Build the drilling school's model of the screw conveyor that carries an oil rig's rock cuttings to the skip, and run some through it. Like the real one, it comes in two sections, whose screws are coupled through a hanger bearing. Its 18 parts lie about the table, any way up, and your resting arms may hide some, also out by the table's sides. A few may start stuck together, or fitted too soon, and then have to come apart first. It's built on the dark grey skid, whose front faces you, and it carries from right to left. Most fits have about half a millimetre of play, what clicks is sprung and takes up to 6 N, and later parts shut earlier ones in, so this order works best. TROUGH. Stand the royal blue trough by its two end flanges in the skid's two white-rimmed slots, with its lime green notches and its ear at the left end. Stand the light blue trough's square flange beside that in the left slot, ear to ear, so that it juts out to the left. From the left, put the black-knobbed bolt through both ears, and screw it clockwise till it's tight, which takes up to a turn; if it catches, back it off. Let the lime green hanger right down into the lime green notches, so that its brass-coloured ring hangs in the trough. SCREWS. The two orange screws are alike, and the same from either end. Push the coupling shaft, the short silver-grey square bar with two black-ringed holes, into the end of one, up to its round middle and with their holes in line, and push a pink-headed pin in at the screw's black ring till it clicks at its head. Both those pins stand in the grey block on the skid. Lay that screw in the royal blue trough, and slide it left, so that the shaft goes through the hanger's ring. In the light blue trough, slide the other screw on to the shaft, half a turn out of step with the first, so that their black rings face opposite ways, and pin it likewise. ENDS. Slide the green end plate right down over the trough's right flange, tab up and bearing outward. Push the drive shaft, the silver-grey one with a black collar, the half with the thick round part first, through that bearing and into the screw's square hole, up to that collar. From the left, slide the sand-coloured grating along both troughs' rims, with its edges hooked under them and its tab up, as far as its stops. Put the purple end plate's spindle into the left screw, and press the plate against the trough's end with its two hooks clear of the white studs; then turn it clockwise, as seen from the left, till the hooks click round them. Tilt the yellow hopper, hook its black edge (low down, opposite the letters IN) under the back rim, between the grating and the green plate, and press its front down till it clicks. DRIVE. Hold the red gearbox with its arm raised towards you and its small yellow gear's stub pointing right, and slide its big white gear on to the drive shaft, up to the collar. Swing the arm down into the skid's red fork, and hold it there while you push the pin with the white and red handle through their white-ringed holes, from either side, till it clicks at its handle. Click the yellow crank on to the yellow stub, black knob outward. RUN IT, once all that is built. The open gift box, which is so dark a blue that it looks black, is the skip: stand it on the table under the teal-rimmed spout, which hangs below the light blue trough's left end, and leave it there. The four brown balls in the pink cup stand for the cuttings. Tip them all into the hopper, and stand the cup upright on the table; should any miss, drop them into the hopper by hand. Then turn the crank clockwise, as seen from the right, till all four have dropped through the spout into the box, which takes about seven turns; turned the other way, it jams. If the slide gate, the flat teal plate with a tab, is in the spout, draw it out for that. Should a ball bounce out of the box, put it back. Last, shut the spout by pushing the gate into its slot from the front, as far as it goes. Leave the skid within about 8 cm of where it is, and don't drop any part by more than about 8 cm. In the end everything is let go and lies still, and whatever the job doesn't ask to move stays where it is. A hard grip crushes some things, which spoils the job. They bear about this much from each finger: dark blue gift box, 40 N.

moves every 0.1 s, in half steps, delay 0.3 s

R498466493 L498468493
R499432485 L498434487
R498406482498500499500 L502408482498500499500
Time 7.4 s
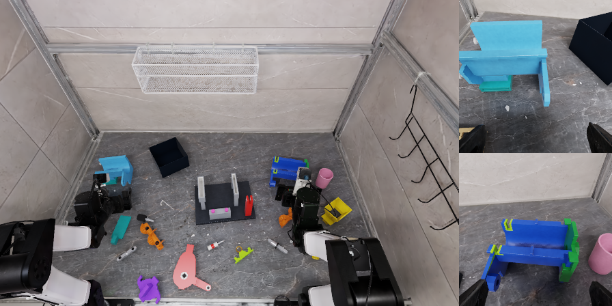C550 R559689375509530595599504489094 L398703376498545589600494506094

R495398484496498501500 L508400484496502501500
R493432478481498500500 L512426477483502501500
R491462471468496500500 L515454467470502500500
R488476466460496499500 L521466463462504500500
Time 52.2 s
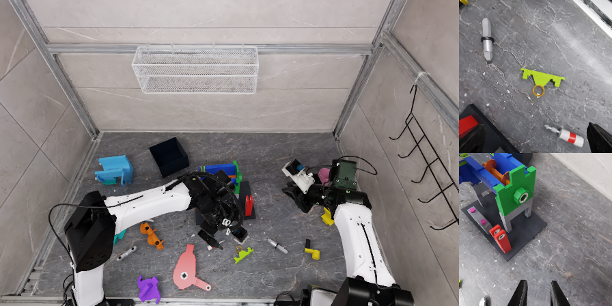C550 R545671357442559557564491576022 L503698327543587478435514425094

R497464490524490529500 L503540473498520525500
R493462496521490526500 L498538474497518522500
R491466497518490523500 L497534478497516522500
R492468497516490520500 L495530477495514520500
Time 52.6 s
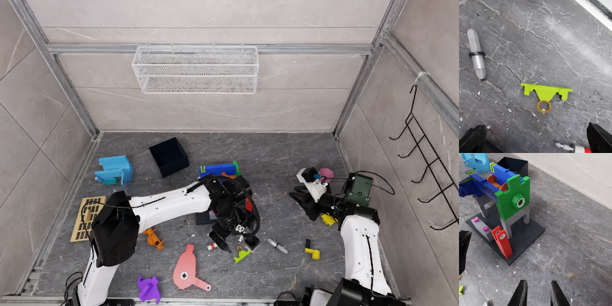C550 R550671353436544563569496572022 L510703325533591475425509435094

R490472499514490515500 L493526478496512518500
R492474497514492515500 L486524478495508515500
R496476494513492517500 L481522481495506515500
R498476493513494519500 L482522483495506513500
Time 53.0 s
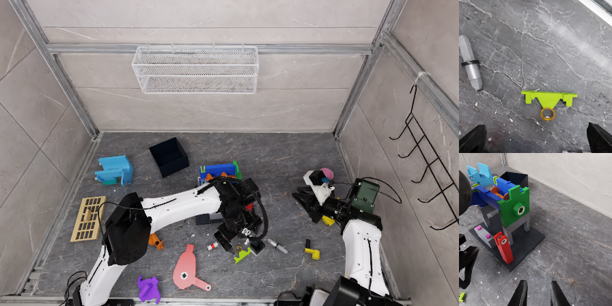C550 R552670352433535566570498572022 L513705324527593474421506439094

R495474496511492517500 L484520484495506513500
R488474498511490512500 L484520484494506511500
R485474501509490510500 L488518485494504511500
R487478502510490508500 L489512488497502508500
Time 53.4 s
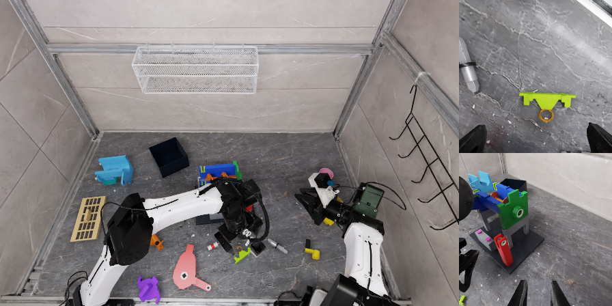C550 R554670351433531567571500571022 L513706324525593474420505440094

R487478502508492507500 L494506492
R487480502508492507500
R489484501506492506500
R492488499505494504500
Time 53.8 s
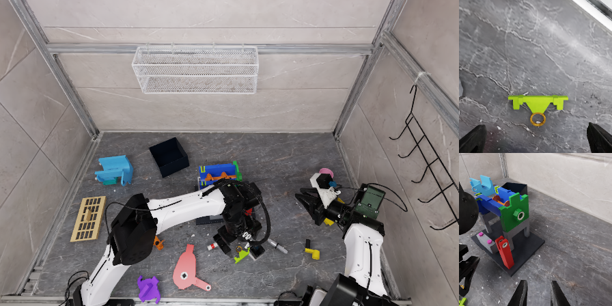C550 R553669351432528567571501571022 L511708322521594471419500441094

R496494501
hold
hold
hold
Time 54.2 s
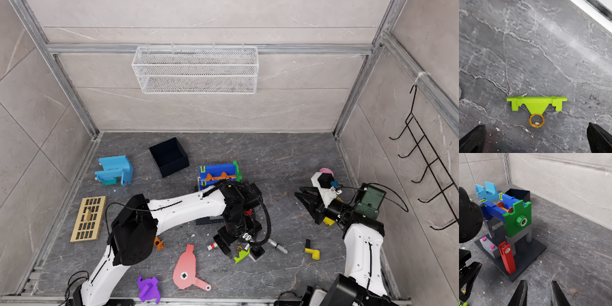C550 R553667351429524567569500573022 L511708322520594472419500442094

hold
L503516497
L504530493498500499500
L510538491
L513534492
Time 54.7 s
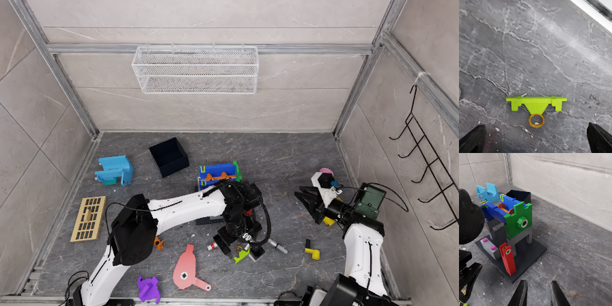C550 R552666351429523566568500573022 L511709321520594471419499442094

L517532493
L517530493
L515530494
L513530494498500499500
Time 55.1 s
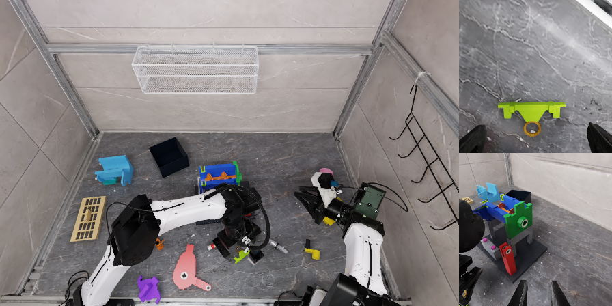C550 R552667351429523566568500573022 L511712320519594471418499442094

L513528494
L513528494
L511524493
L510518495
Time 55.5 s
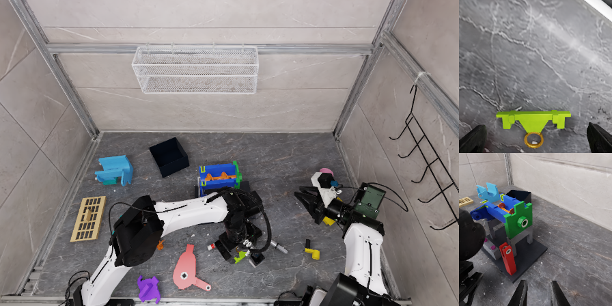C550 R552667351429523566568500573022 L512715319519594471418499443094

L508514496
L508512496
L505512498
L506512496
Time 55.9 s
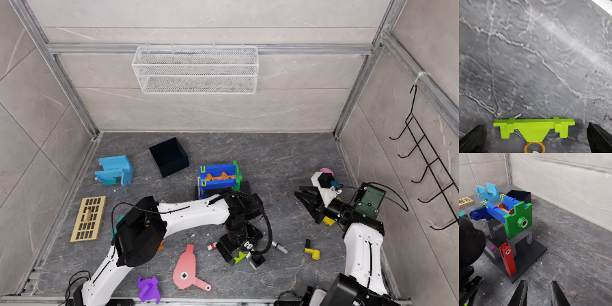C550 R552666351429523566568500573022 L512717319519594471418499443094

L503510497
L503506497
L503502497
hold
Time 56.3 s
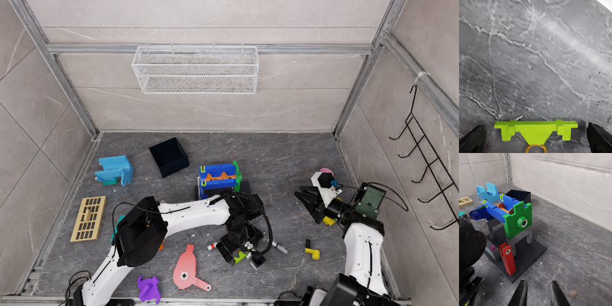C550 R552666351429524566568500573022 L513718319519594471418499443094

hold
L501498498500500500460
L501498498500500500460
L501498498500500500460
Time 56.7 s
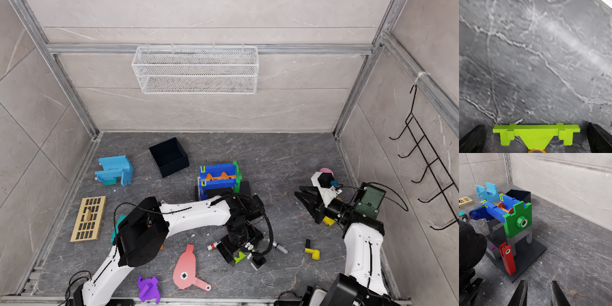C550 R552666351429524566568500573022 L513719319519594471418499442094

L500498500500500500460
L500498500500500500460
L500498500500500500460
hold
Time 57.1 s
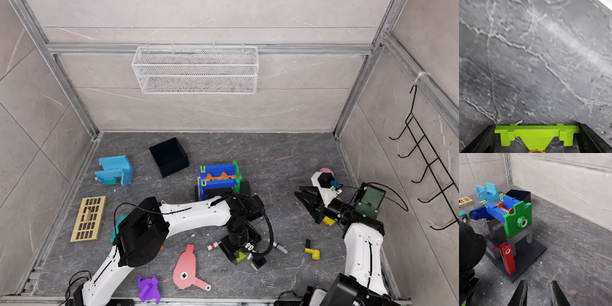C550 R552666351429524566568500573022 L513719318519594471418499442075

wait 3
L499468504
L496440507499498497490
L497438508
L490424524498492487490
L481410538499488478490
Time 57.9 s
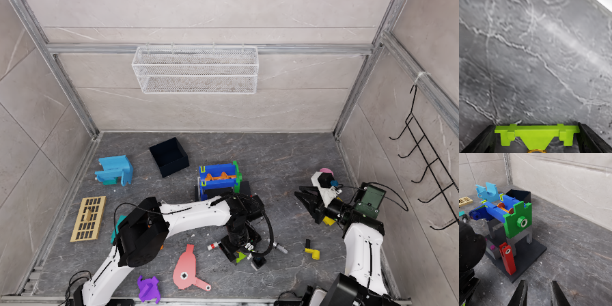C550 R552666351429524566568500573022 L513718318519594471418498442075

L476396553497482472490
L474388563497480465490
L476394564498480461490
L479406554498482463490
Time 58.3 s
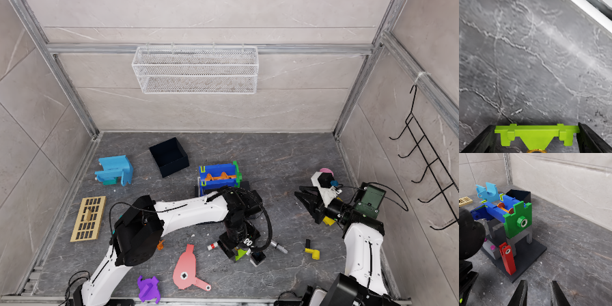C550 R552666351429524566568500573022 L511712320522592469420499440075

L479408554498482461490
L483404556499482460490
L481404555499482460490
L482400557499480460490
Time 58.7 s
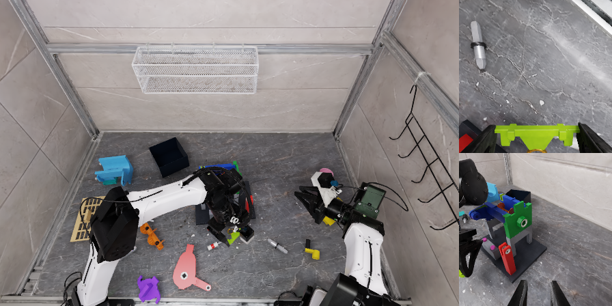C550 R552666351429524566568500573022 L506700329538587469429507430075

L481398557499480460490
L482400553498482461490
L479398554499480460490
L477396555499480460490
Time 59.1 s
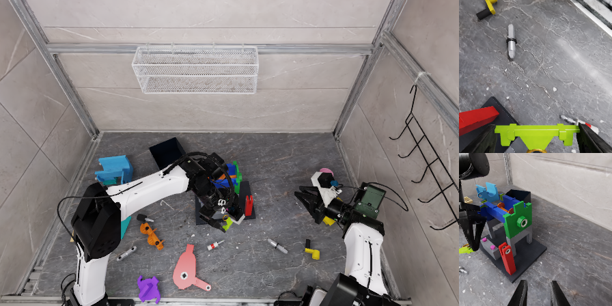C550 R552666351429524566568500573022 L503691338554579471438514423075

L477398554501480460490
L477396554501480460490
L476394553502480458490
L476396551501482460490
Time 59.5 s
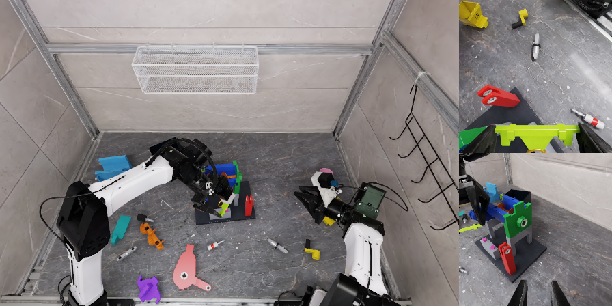C550 R552666351429524566568500573022 L499682345566570475448519416075

R476492509494504500500 L473394554501480460490
R451486519487508500500 L472390556502480458490
R439480524486512497500 L474390552503480461490
R441478531484522499500 L471388554503480459490
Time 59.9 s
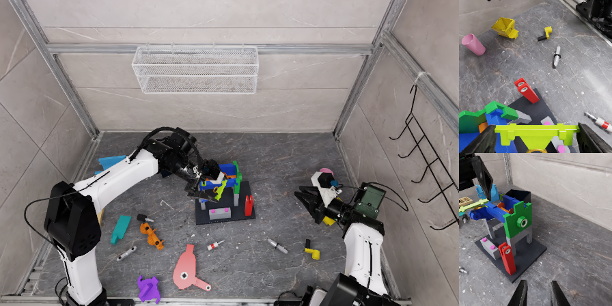C550 R552666351429524566568500573022 L496672354579558481462523410075

R447484539478530501500 L470388555503478459490
R457488540478530501500 L472396552505480461490
R460480543479534499500 L472406550506482464490
R458468549484536499500 L474412546508482465490
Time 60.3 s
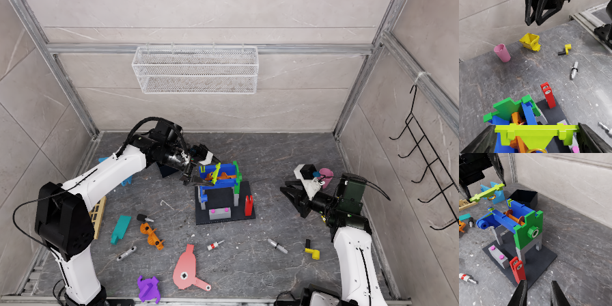C550 R539663353429530563567504574022 L491660364590543490478523405075

R456466548485534499500 L476418540509484467490
R456474548481534500500 L474426538512484470490
R457478551479536499500 L475428536514486471490
R452476549478536497500 L476432534515486474490
